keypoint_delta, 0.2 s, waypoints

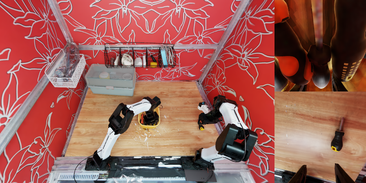R 451 776 375, -16 99 6, 98 15 15, 45. L 119 869 407, 24 94 -23, 93 -16 32, 42. Camera 892, 0 76 65, 100 0 0

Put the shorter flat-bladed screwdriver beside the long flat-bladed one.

R499500499497500502507500502 L500500500500500500500500500
